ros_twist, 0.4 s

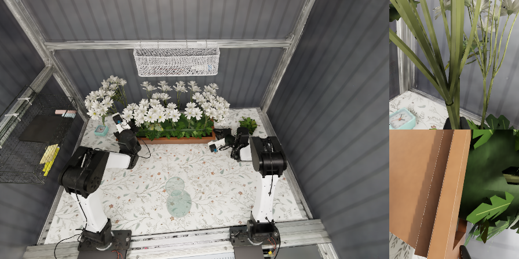R 502 -188 82, 74 64 -22, 14 17 97, 11. L 486 293 205, 87 49 8, 48 -87 13, 5. Camera -123 -39 880, 63 -3 -78, -3 -100 2

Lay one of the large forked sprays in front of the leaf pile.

right_twist: {linear: {x: 0.000, y: 0.000, z: 0.000}, angular: {x: 0.00, y: 0.00, z: 0.00}}
right_gripper: {position: 0.006}
left_twist: {linear: {x: 0.001, y: -0.001, z: 0.001}, angular: {x: 0.00, y: -0.01, z: -0.01}}
left_gripper: {position: 0.003}
